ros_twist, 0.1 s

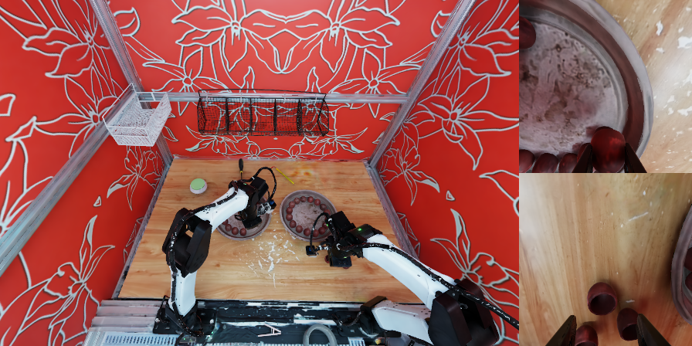R 204 -214 60, 15 5 -99, 99 0 15, 48. L 329 97 68, 7 -4 -100, -88 -47 -5, 27. Camera -92 60 861, 66 0 -75, 1 -100 1

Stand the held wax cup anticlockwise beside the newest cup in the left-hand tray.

right_twist: {linear: {x: 0.009, y: 0.002, z: -0.041}, angular: {x: -0.07, y: 0.17, z: 0.00}}
right_gripper: {position: 0.047}
left_twist: {linear: {x: 0.013, y: -0.010, z: -0.075}, angular: {x: 0.09, y: 0.19, z: 0.00}}
left_gripper: {position: 0.023}
